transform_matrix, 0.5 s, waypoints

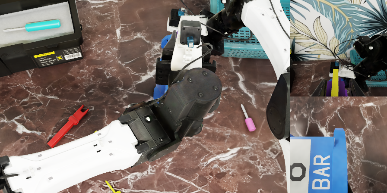R 482 -105 93, 3 54 -84, 100 -7 -1, 9. L 379 -71 292, 99 -7 -14, -7 -100 0, 37. Camera 7 -2 857, 41 1 -91, 0 -100 -1
right matrix: 0.064 0.997 0.029 0.482 0.837 -0.070 0.543 -0.105 0.544 -0.010 -0.839 0.093; gripper: 0.009
left matrix: 0.135 -0.075 0.988 0.379 -0.010 -0.997 -0.074 -0.071 0.991 0.000 -0.136 0.292; gripper: 0.037

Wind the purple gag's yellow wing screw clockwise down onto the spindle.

right matrix: 0.054 0.998 0.025 0.481 0.831 -0.059 0.553 -0.101 0.553 -0.009 -0.833 0.094; gripper: 0.000
left matrix: 0.130 -0.283 0.950 0.379 -0.047 -0.959 -0.279 -0.072 0.990 -0.009 -0.138 0.288; gripper: 0.025
